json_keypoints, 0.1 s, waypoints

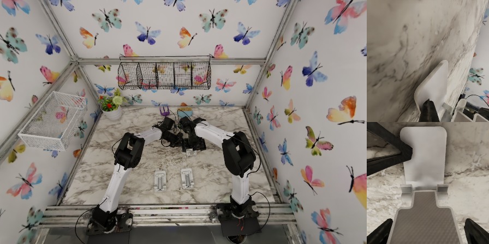R 318 -126 80, 5 -4 -100, 0 -100 4, 86. L 395 -90 19, -16 -79 -59, -9 -58 81, 0. Camera -127 -23 875, 64 -6 -77, -9 -100 0
{"right": {"points": [311.0, -122.2, 199.5, 317.4, -73.5, 77.9, 317.6, -179.4, 81.7]}, "left": {"points": [414.3, 5.5, 89.1, 394.2, -95.7, 27.0, 396.1, -84.1, 10.8]}}

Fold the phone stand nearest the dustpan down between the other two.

{"right": {"points": [307.4, -121.6, 220.1, 319.4, -73.0, 98.8, 318.4, -179.2, 102.7]}, "left": {"points": [410.0, 10.9, 69.4, 390.3, -84.9, -0.9, 391.3, -71.9, -16.0]}}
